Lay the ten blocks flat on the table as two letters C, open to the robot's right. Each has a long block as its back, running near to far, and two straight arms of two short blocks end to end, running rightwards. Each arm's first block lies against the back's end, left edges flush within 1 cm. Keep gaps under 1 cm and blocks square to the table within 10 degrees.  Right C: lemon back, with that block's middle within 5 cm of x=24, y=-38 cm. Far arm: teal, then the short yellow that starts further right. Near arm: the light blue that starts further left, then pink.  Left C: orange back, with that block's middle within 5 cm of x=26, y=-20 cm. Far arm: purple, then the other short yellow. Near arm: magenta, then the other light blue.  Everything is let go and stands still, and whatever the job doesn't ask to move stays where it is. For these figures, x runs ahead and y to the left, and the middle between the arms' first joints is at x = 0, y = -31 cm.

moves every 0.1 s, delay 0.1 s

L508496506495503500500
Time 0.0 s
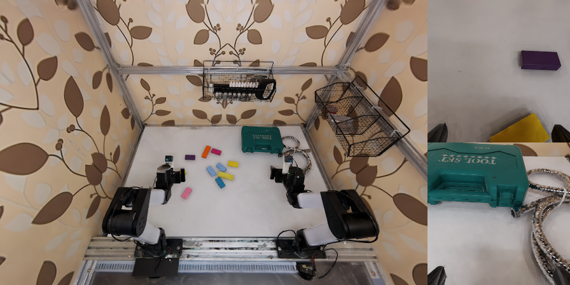C551 R589711374504545589600498496093 L446716374504555583600497497093

L516492513491505501500
L526489523488507501489
L534490527487509501489
L531501520485508502494
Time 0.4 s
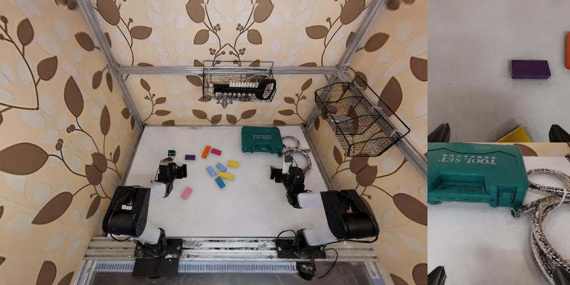C551 R589711374504545589600498496093 L451711380507559580600497493086

L530512515482507503489
L531514515481507503489
L531511517483507503494
L531509520484507503490
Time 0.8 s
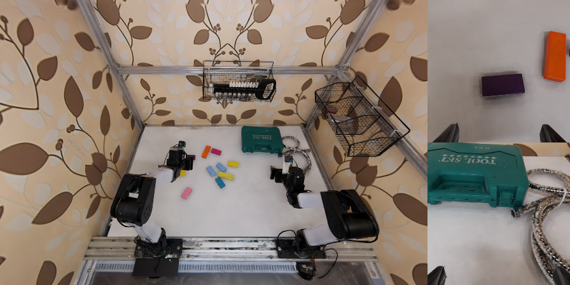C551 R589711374504545589600498496093 L463711390513571570599498484072

L531509519483507504490
L531510517484507504494
L531512516484508504491
L528514512484508505491
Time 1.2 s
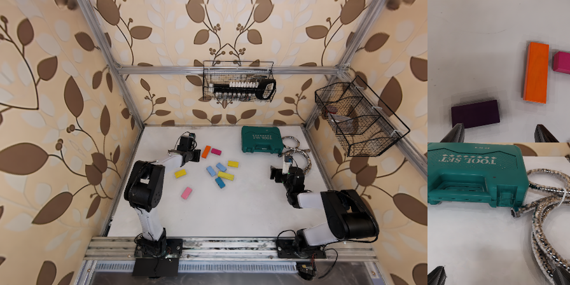C551 R589711374504545589600498496093 L472712398515578561598499478061

L525514511485507505495
L521513507487507504500
L517513502488506504500
L513512501489506504500
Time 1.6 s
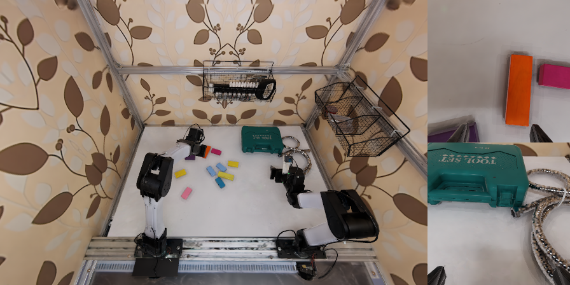C551 R589711374504545589600498496093 L480714404515585551596499472055

L512512500490505504500
L510511499492505503500
L509510498492505503500
L509509499493504502500
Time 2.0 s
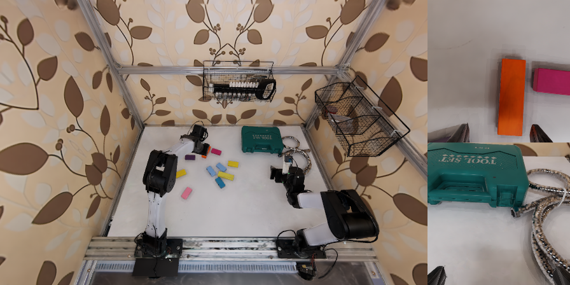C551 R589711374504545589600498496093 L483716406514588545595500469055

L509508501494504502500
L510509501494504502500
L508508499495504502500
L505507498496503501500
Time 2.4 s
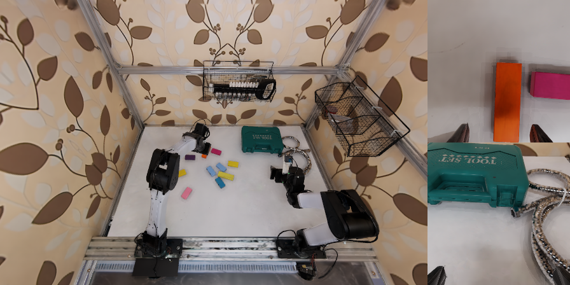C551 R589711374504545589600498496093 L485717408514590542595501468055

L503506495496503501500
L503505497497502501500
L503504498497502500500
L504504499
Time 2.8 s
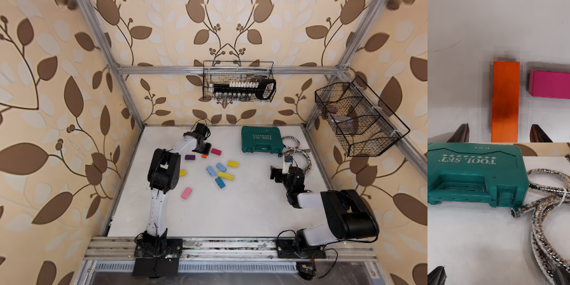C551 R589711374504545589600498496093 L485718407514590540594501467055

L503503499
L502503498
L502502498
hold
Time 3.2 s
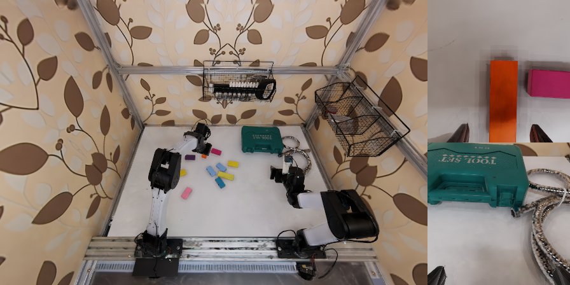C551 R589711374504545589600498496093 L485719406514591538594500466055

hold
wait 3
L500506501
L500510500
L500513500
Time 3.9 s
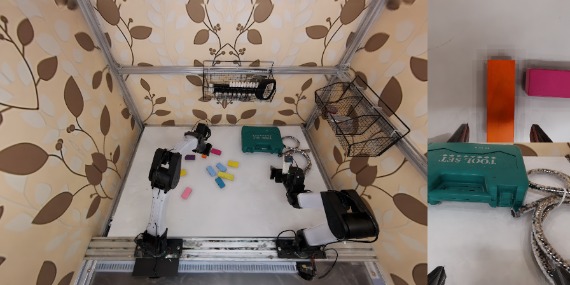C551 R589711374504545589600498496093 L486719406514591538594500465055

L500514500
L500515499
L500516498
L500517497
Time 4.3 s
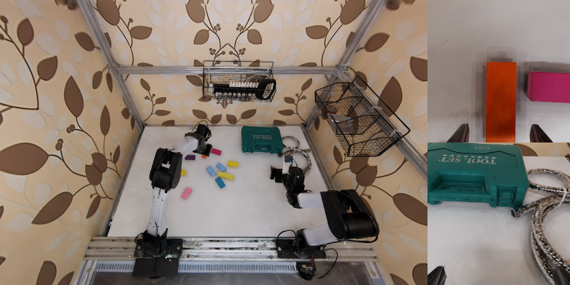C551 R589711374504545589600498496093 L486722407515591538594500465055

L500516497
L499513497
L499510498
L499507498
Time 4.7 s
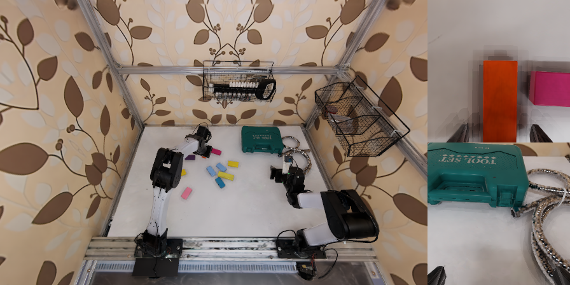C551 R589711374504545589600498496093 L486725407515591538594500465055

L499506498
L499507497
L499507497
L499506497
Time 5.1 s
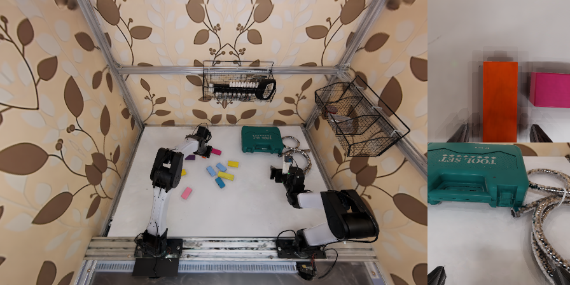C551 R589711374504545589600498496093 L486725406515591538594500465055

L499503499
hold
hold
hold
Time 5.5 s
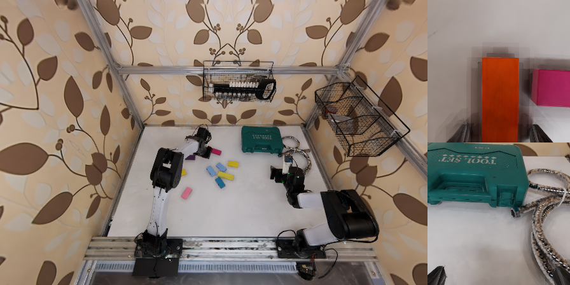C551 R589711374504545589600498496093 L486726406515591538594500465055

hold
hold
L499500499500500501460
L500500499500500501460
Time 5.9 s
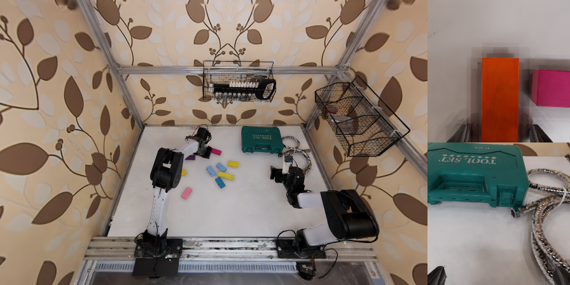C551 R589711374504545589600498496093 L486726406515591538594500465045

L500500499500500501465
L500500499500500500473
L499500500500500500473
L499500500500500500473
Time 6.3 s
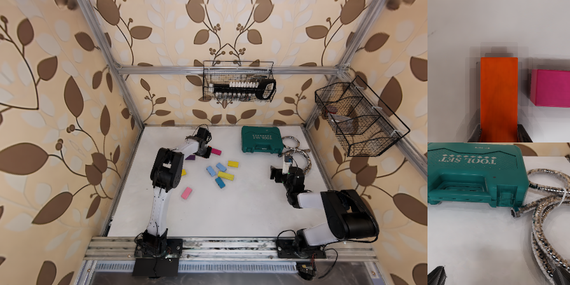C551 R589711374504545589600498496093 L486726406515591538594500465028

L499488499
L499476499
L499465498
L500453497500498500490
L502451486502495499490
L503450475504492499490
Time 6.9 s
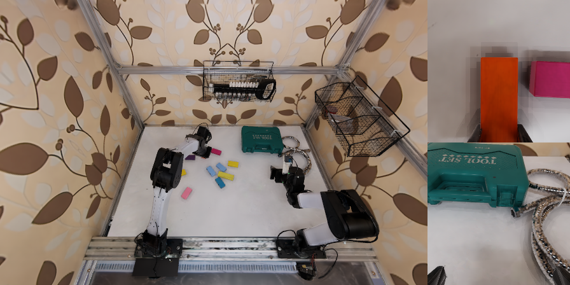C551 R589711374504545589600498496093 L486724404513593535594500465028

L504456463504492499490
L503466458504491499490
L501475459504491499490
L500481461504490499490
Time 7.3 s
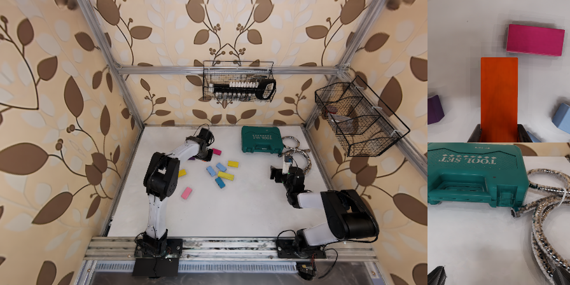C551 R589711374504545589600498496093 L488717391511593535595500470028

L501480465506490498490
L503479467507490497490
L502478480507492497490
L503480480507492497490
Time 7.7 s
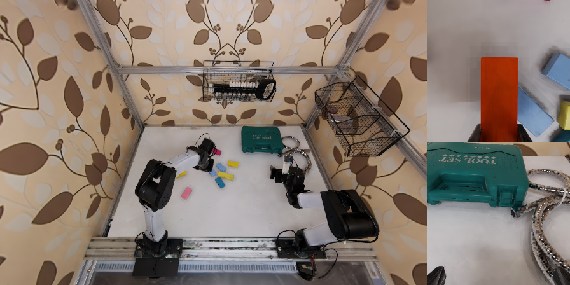C551 R589711374504545589600498496093 L488716374507594534597501476028

L502483477507492497490
L501486465506491498490
L502484475506493498490
L503484478507492497490
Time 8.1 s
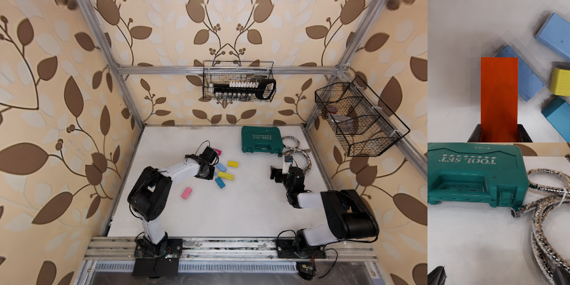C551 R589711374504545589600498496093 L489717364506594534598501480028

L501487476507491497490
L500491466505490498490
L501489475505492498490
L501491477505490498490
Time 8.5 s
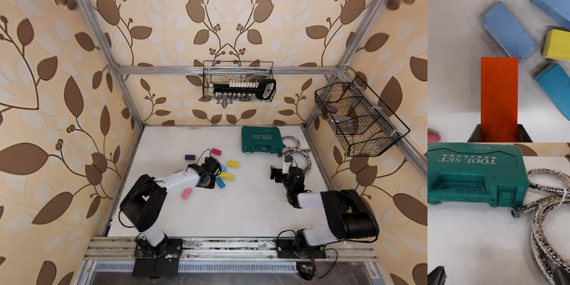C551 R589711374504545589600498496093 L491717351505593536599501484028

L498495476505489498490
L496497474504489499490
L499500480505491498490
L499502491505491498490
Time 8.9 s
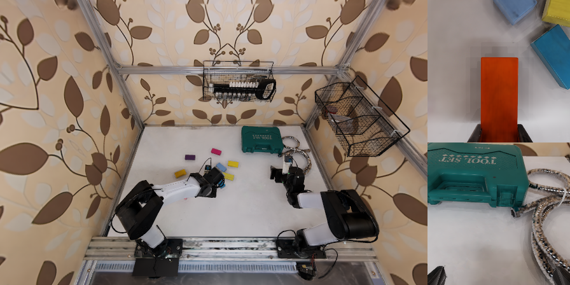C551 R589711374504545589600498496093 L491719343503593536599501490028

L497503497505492498490
L499502503505494498490
L500502506505495498490
L501502507504497499490
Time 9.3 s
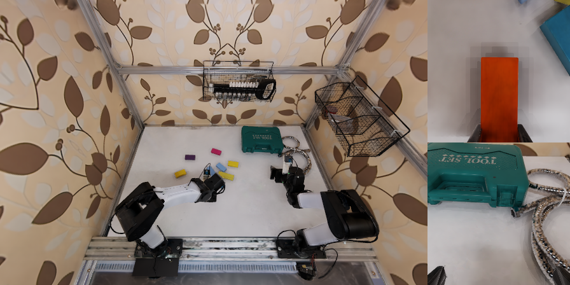C551 R589711374504545589600498496093 L490722339501593537600500495028

L500503506503498500490
L499504505503498500490
L499505504503498500490
L499506504503498500490
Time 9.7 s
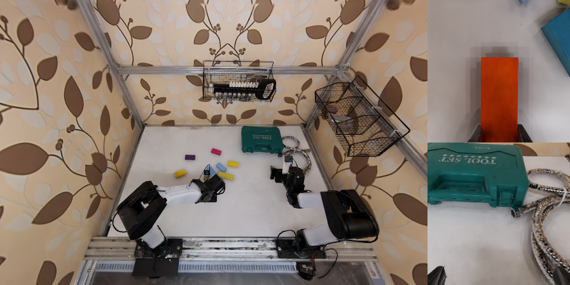C551 R589711374504545589600498496093 L491724340502592538600500496028

L499503505503498500490
L499499505503499500490
L498499503
L498499502
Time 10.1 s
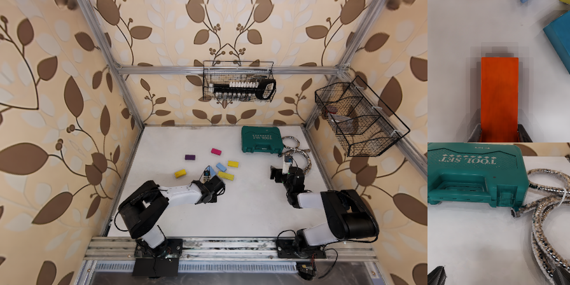C551 R589711374504545589600498496093 L491726340502592540600499496028

L497499502
L497498502
L497498502
L498499501
L498499501
L498499501
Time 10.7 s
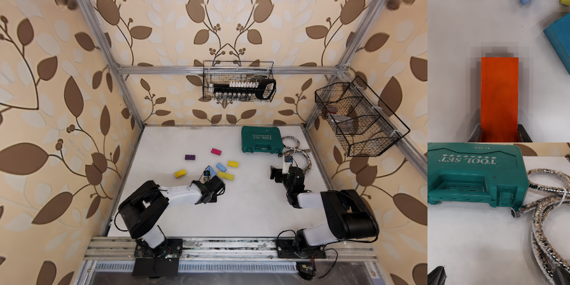C551 R589711374504545589600498496093 L491726341502591540600499497028

hold
hold
hold
L500499499500500500514
L500499499500500500514
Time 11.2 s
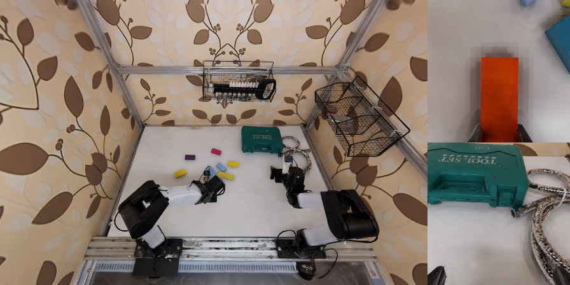C551 R589711374504545589600498496093 L491726341502591541600500497028

L500499500500500500513
hold
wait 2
L501488500
L501476500
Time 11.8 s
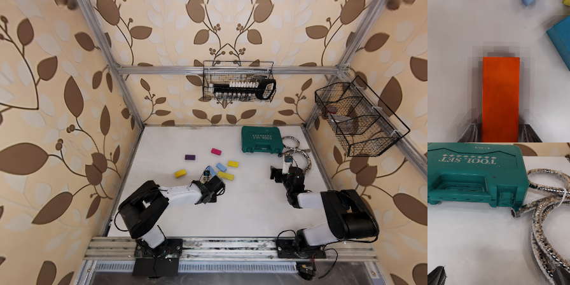C551 R589711374504545589600498496093 L490726341501592540600501497041

L502464502
L505455507502502498500
L507464519501505498500
L506477528500508500500
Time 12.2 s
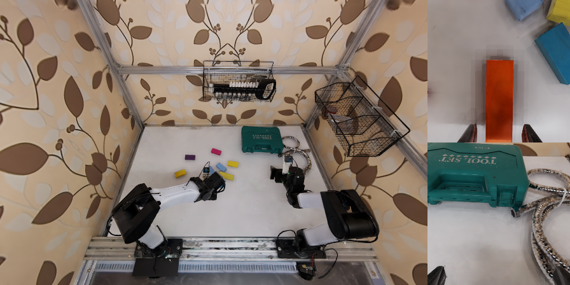C551 R589711374504545589600498496093 L491717342502591541600500496041

L507489538499509501509
L510497542498511501509
L513500542497512500505
L515499543498512499509
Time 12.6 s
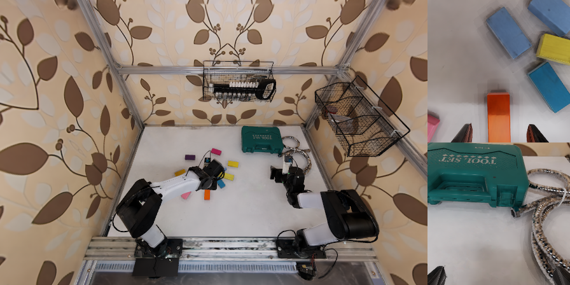C551 R589711374504545589600498496093 L491713354502591541600502491049

L517498546499512498508
L518498547500511497505
L515499533500509497500
L514500533500509497510
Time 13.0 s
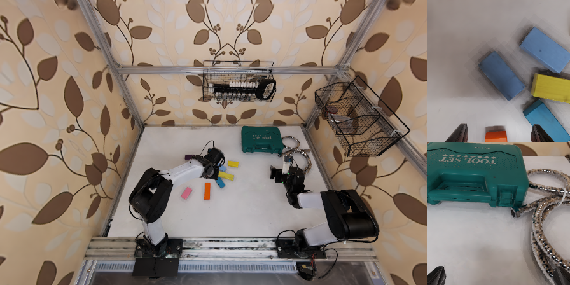C551 R589711374504545589600498496093 L494713366504592540599502485057

L515500537500510497509
L517501547500510497505
L512502535500508498500
L512503532499508498509
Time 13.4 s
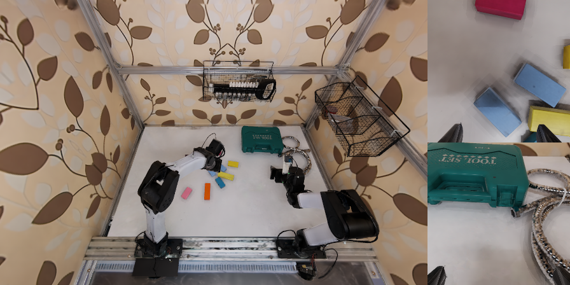C551 R589711374504545589600498496093 L496713378507591540598502479066

L512504534499509498509
L515504545500509498505
L510505534499507498500
L510506532499508498506
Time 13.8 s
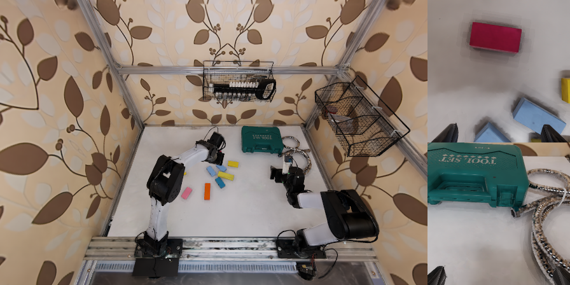C551 R589711374504545589600498496093 L499714389509591541597502474074

L510507530498508498506
L511507536499508498500
L509508532499508498500
L506507519498506498500
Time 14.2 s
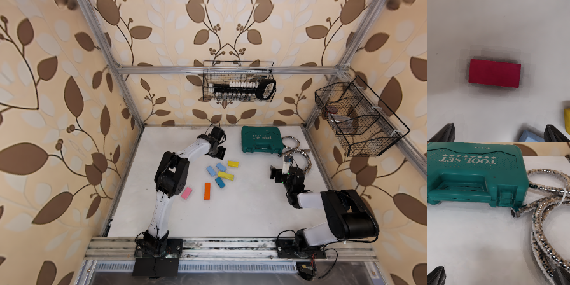C551 R589711374504545589600498496093 L501715399511591540595502469080

L506508515498506498500
L507507514498506498500
L508508517499506498500
L506509515499505498500
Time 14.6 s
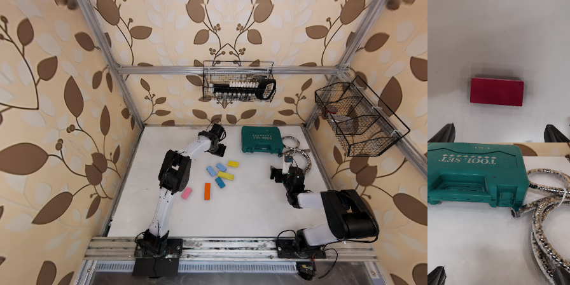C551 R589711374504545589600498496093 L502716404512591539594503466080

L504509513499505498500
L505508512499504497500
L505507513499504497500
L506507513499504497500
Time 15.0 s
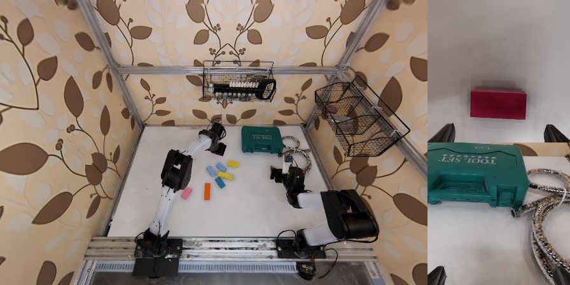C551 R589711374504545589600498496093 L502718407512591539593503464080

L505507511499504497500
L504506507499503497500
L503505505499503498500
L504504505500502497500
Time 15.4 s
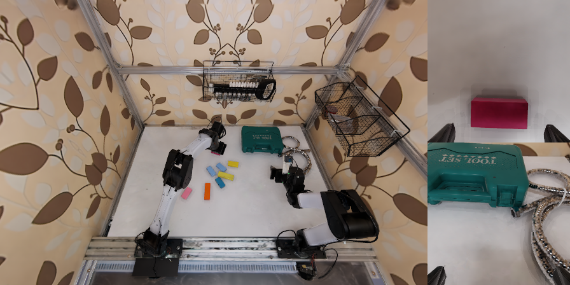C551 R589711374504545589600498496093 L503719409513592538593503462080

L504504505500502497500
L504504506500502497500
L504504506500502497500
L503502505
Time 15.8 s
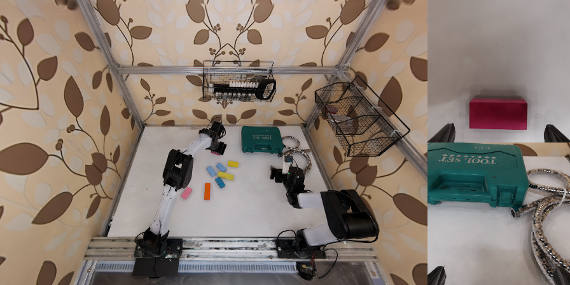C551 R589711374504545589600498496093 L503720409514592537592501461080

L503500503
L502497502
L502497502
L501498502
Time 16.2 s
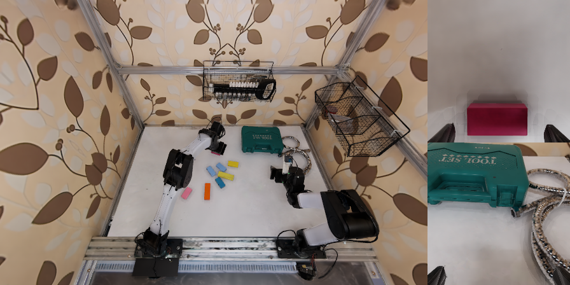C551 R589711374504545589600498496093 L503720410516592537592500460080

L500498501
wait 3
L499505500
L499509500
L499512500
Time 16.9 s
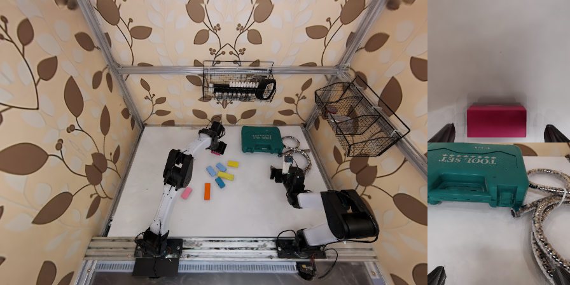C551 R589711374504545589600498496093 L504720410517591538592500460080

L498516498
L496520496
L496522495497499502500
L495523495497499502500
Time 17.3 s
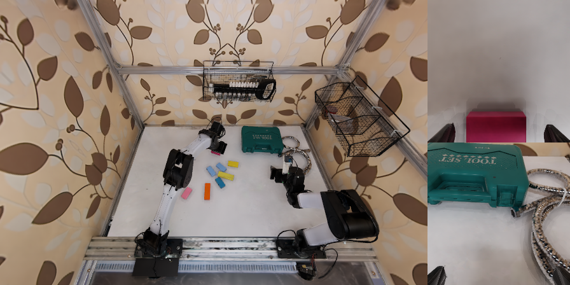C551 R589711374504545589600498496093 L504721411518590539592500460080

L496521495497499502500
L496518495498499502500
L496514495
L496513495498499502500
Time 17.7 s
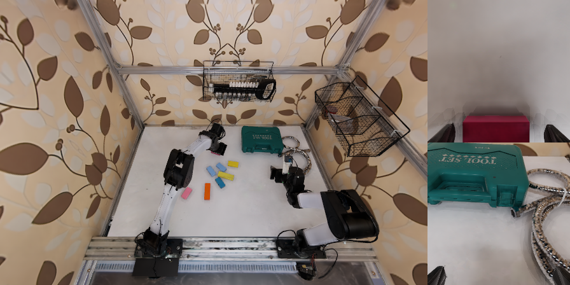C551 R589711374504545589600498496093 L504723411517590539592500460080

L496511495497499502500
L496510495497499502500
L496510495497500501500
L496509495
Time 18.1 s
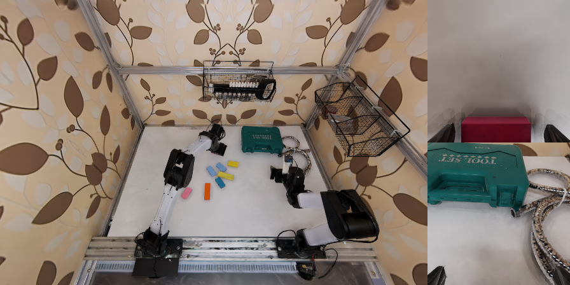C551 R589711374504545589600498496093 L504724411517591539592500460080

L497506496
L498502499
hold
hold
